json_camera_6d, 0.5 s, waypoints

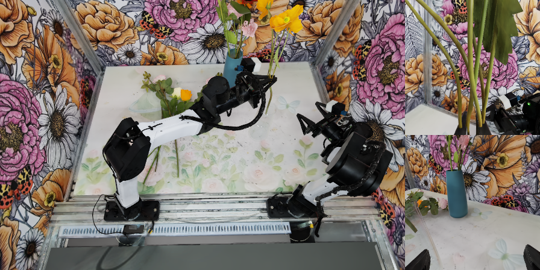R 400 -91 840, -54 -73 41, 84 -48 25, 94. L 210 -168 681, 91 -42 -1, 35 76 -55, 9. Camera 888, -2 -48 -88
{"right": {"position": [0.400, -0.091, 0.840], "rotation": [-0.014, -0.486, -0.874, 0.839, -0.480, 0.254], "gripper": 0.094}, "left": {"position": [0.210, -0.168, 0.681], "rotation": [-0.240, -0.497, -0.834, 0.346, 0.759, -0.552], "gripper": 0.009}}

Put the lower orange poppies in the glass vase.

{"right": {"position": [0.400, -0.091, 0.840], "rotation": [-0.014, -0.486, -0.874, 0.840, -0.481, 0.254], "gripper": 0.094}, "left": {"position": [0.245, -0.149, 0.752], "rotation": [-0.062, -0.576, -0.815, 0.240, 0.784, -0.573], "gripper": 0.003}}
